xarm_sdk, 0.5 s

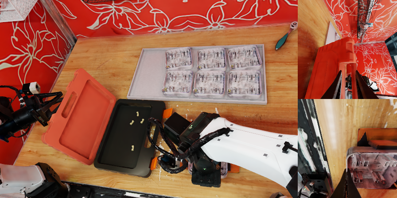R 108 -142 47, -1 1 -100, 100 2 -1, 2. L 250 309 195, 70 -71 -13, -1 -19 98, 32. Camera -92 -191 705, 53 32 -79, 19 -95 -26
right.set_servo_cartesian([108.1, -142.1, 47.2, -179.5, -0.5, 91.0])
right.set_gripper_position(19)
left.set_servo_cartesian([250.3, 309.3, 194.7, 97.6, -8.3, 43.5])
left.set_gripper_position(289)

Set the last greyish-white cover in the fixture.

right.set_servo_cartesian([136.2, -140.9, 44.0, -180.4, 0.2, 92.1])
right.set_gripper_position(0)
left.set_servo_cartesian([250.3, 309.5, 194.6, 97.6, -8.2, 43.6])
left.set_gripper_position(294)
